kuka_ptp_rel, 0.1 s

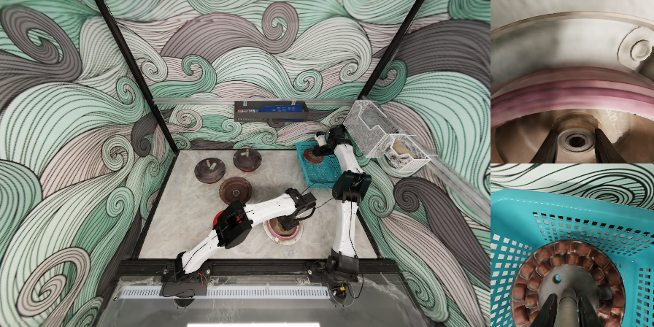R joints -12 150 147 -53 -13 -18, 623 -397 111, 58 10 -81, 17 -99 0, 19. L joints -67 138 123 -74 0 -4, 189 -124 58, 0 0 -100, -89 -46 0, 37. Camera -55 60 795, 65 0 -76, 0 -100 0

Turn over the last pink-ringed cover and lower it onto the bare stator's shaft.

R: GRIP(0.0)
L: PTP_REL {A1 -0.03, A2 0.03, A3 0.11, A4 -0.09, A5 0.00, A6 -0.03}
L: GRIP(0.0)
